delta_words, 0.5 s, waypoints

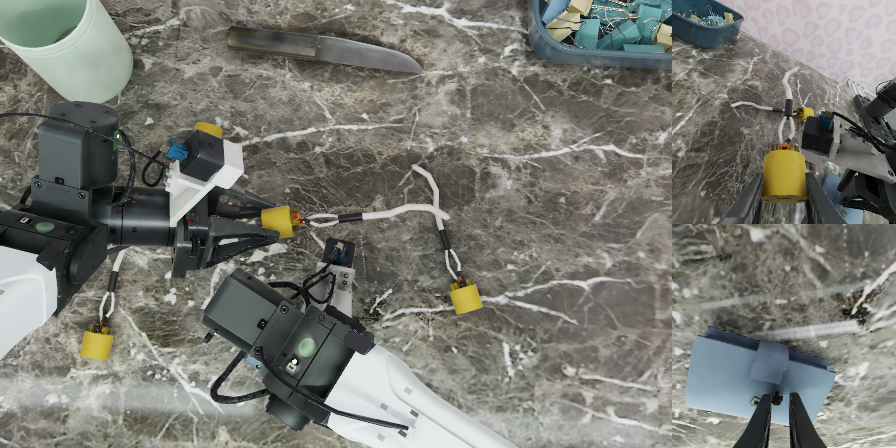R -4 728 -25, -1 100 0, 98 1 -22, 14. L -56 643 105, 96 29 0, 12 -40 -91, 31. Camera 768, 2 99 16, 100 -2 0

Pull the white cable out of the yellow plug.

R right 40 up 90 away 60 tipaway 12 cw 14 tipleft 35 open 1 L left 1 down 1 tipaway 0 close 31
